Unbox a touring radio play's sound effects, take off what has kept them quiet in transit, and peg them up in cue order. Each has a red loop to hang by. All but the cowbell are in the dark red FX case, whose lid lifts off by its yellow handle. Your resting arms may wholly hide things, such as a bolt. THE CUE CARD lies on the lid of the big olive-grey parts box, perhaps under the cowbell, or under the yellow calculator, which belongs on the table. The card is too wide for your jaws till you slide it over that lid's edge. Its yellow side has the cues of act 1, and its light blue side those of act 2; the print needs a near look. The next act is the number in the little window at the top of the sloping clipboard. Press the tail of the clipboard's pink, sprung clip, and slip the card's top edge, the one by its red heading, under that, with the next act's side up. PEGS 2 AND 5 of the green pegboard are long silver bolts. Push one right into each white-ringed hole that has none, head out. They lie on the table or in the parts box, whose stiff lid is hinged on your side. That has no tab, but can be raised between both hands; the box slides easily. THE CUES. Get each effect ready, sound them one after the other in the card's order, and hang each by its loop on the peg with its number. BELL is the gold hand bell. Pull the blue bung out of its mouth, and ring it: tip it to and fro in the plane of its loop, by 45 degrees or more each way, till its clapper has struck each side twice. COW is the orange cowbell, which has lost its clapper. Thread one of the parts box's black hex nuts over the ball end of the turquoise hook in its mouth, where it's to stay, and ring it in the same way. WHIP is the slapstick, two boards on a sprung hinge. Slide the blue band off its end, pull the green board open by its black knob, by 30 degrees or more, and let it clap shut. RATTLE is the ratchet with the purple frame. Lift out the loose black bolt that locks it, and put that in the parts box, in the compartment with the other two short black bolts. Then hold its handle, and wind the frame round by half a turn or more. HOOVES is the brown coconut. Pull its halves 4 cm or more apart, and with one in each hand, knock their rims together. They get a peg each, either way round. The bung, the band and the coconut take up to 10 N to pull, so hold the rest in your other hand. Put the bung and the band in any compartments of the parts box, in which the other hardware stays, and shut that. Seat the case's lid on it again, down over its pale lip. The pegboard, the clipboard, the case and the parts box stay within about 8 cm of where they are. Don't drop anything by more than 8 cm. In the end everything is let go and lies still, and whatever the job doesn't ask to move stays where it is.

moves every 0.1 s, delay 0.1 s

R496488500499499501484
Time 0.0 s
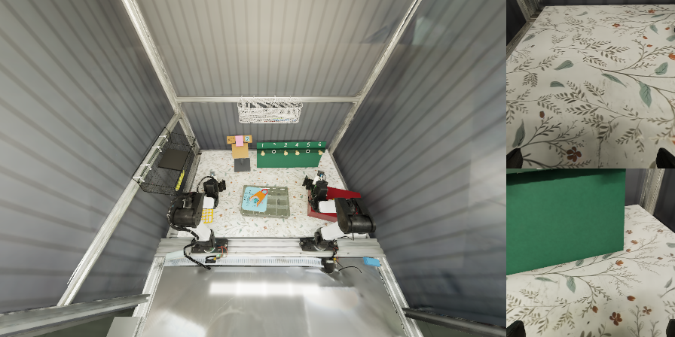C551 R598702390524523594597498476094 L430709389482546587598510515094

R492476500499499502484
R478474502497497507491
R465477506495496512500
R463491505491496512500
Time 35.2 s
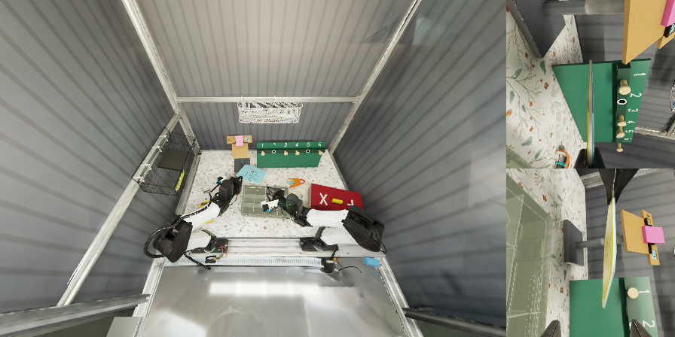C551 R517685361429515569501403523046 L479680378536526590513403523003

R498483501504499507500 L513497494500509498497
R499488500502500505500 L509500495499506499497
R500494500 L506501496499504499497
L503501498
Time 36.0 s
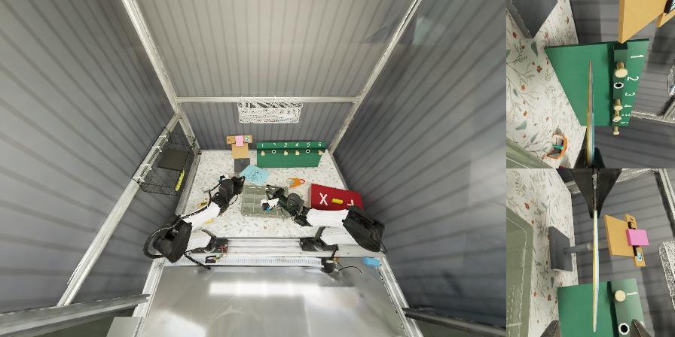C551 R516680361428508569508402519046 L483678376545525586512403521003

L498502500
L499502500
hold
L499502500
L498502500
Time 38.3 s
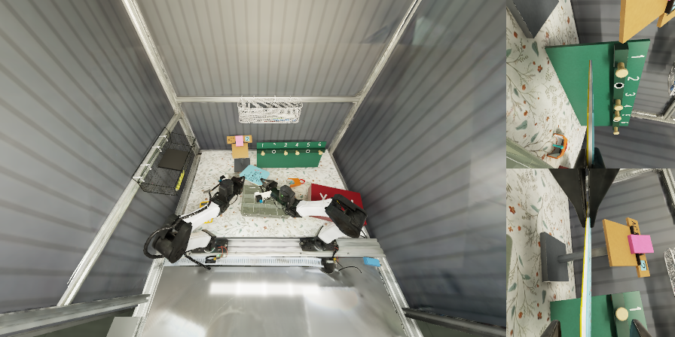C551 R508680372428508568508402520046 L483678376545525586512403522003

R499504501501498499460
R499504501501499499460
R499503500501499499476
L500502500
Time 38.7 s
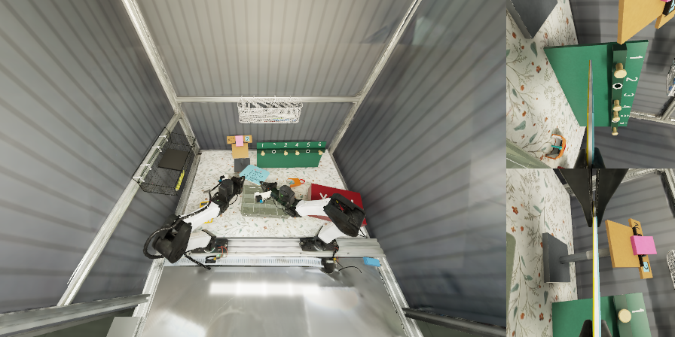C551 R507681372427508568508402520004 L482678377544524586511403521003

L500503500
L501503500
L501503500
L501503500
L500503500
L500503500
L500503500
L500503500
L500503500
L500503500
L500503500
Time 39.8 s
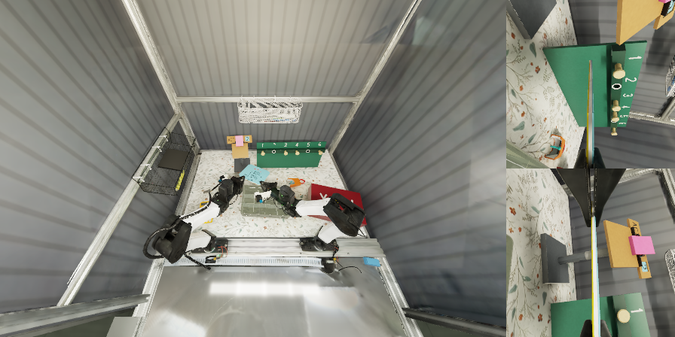C551 R507681372427507568508402519004 L482678377544524587511403521003

L500503499
L500503499
L500503499
L500503500
L500503500
L500503500499500501534
L500503499499501501534
L500501500500500500523
R501501500496500503498 L501495500
R501501500496500503497 L501494500502500498500
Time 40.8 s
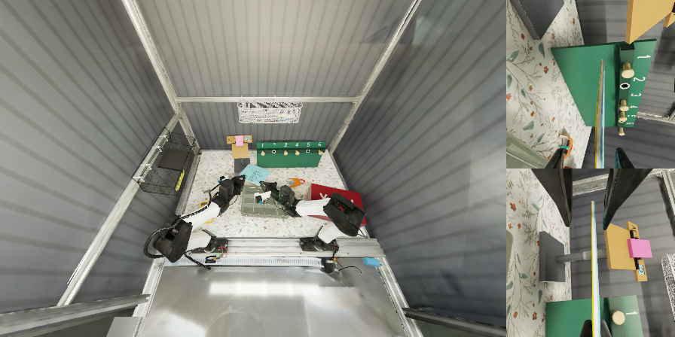C551 R507681372426508567504401516004 L482680376544527586515404523036

R501501500496501503497 L500494501502499497500
R501501501497501503497 L500494501502499497500
R502501501498501502497 L500493501502500497500
L493489489502499498500
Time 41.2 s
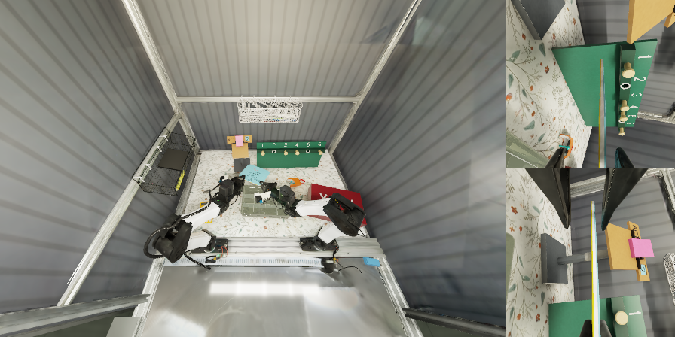C551 R507681372426508567507402518004 L482680376544527586514404523036

L487487476
L481484471502500500500
L478486475501501503500
L478491497500503510500
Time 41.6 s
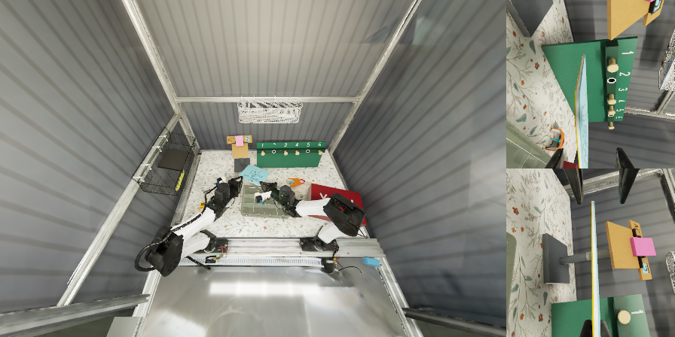C551 R507681372426508567507402519004 L479673370545520587511402517036

L477497515500504516500
L482495529502506518500
L489484534505508518500
L493478536508510517500
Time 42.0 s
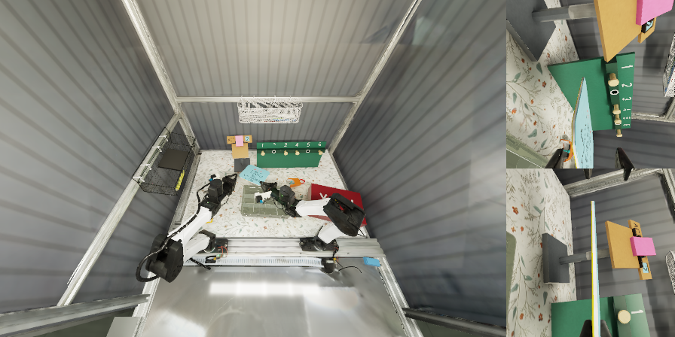C551 R507681372426508567507402519004 L470672375542525587522404517036

L497481526507509513500
R499498501503497499497 L495482526507509513500
R498498502506494499497 L494482529507509514500
R497497503509491498497 L490478537508508516500
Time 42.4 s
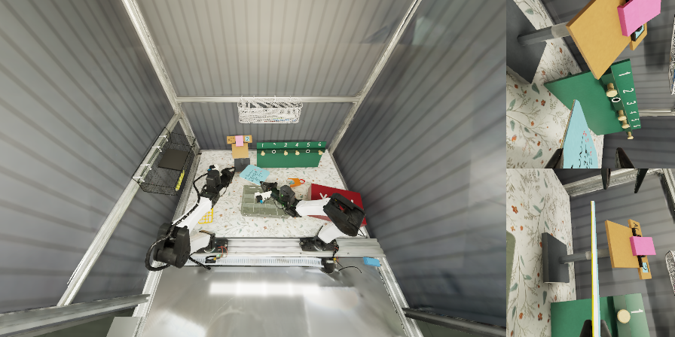C551 R508681373426507567507402518004 L467668386544526586536407509036

R495497500508492499497 L493481528507507513500
R493494498510489499497 L494482527507507513540
R492492498512488499497 L492483529507507514540
R492492500513486498497 L488481537507507515521
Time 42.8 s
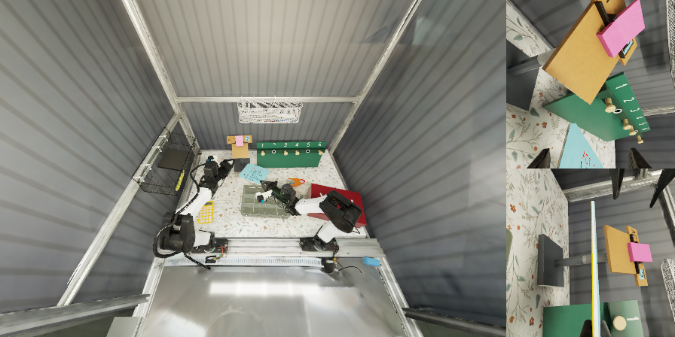C551 R507682375422504562504401512004 L464663396546525585547412501075

R493492498511489499497 L491485527506506512500
R491489498513487499497 L492486527507506510500
R489486499515485499497 L492488529508506508500
R490487501515485499497 L490488532508505507500
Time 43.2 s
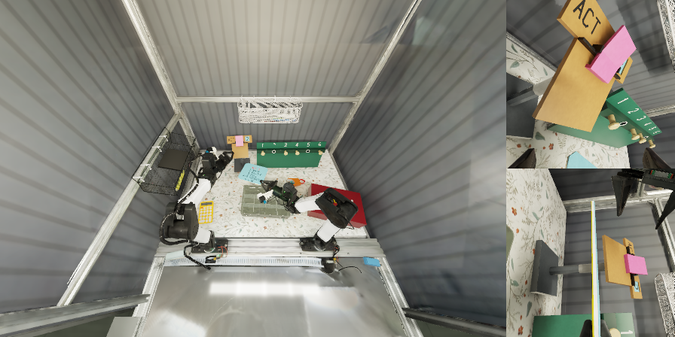C551 R507682375417502555500400505004 L461660405547525585555417494075

R489484502518483499497 L488487535513504502500
R487481501520480499497 L489483537517504498500
R486482503522479499497 L489480542521504493500
R485483503522479498497 L488477544524504490500
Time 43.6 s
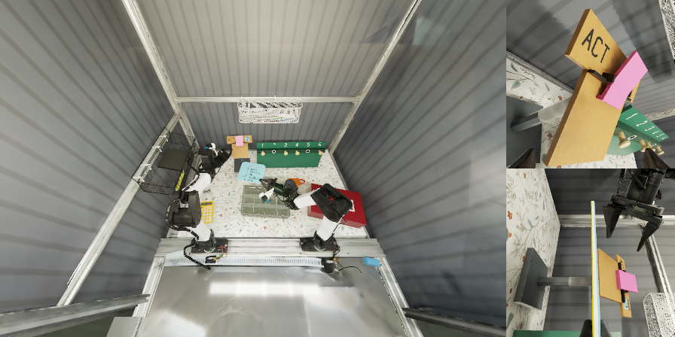C551 R505681379409497541499400490004 L456664417548519585555418487075

R479484507520481498497 L488471543525503488500
R473484511518484498497 L488466540526503488500
R468486519514488499497 L489462536523503490500
R469490521510493499497 L489462530520503493500
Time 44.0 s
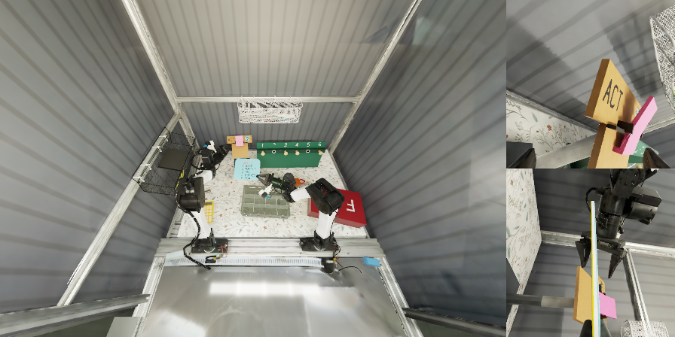C551 R499676383404492528501403475004 L453665430550501587547415474075

R475496518506496498497 L491466521515502495500
R481501517503497497497 L491472517510501497500
R484503516501498497497 L492479516506501498500
R485504516500498498497 L492484517504501499500
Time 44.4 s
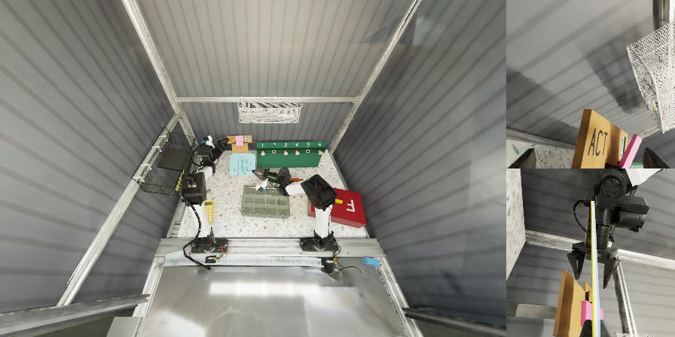C551 R492673390403489523502406466004 L451657437551488585542417463075

R488504513499498498497 L492489515
R491505511499498498497 L493495510
R493504510499498498497 L495498506
R494503510 L495499505
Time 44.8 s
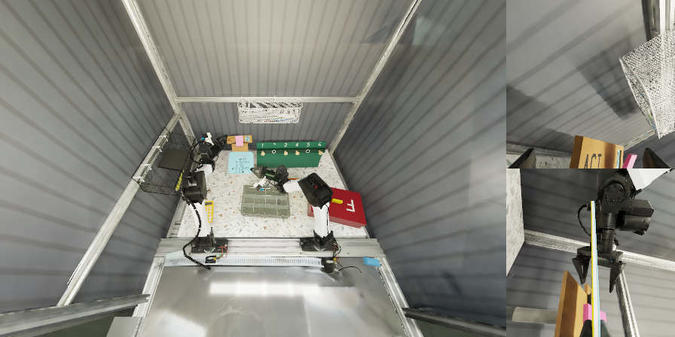C551 R490674393403489522503406466004 L449655440551485584541418460075

R495503511 L495499505
R496503512 L495499505
R496504512 L495499505
R496504509498499498497 L496500504
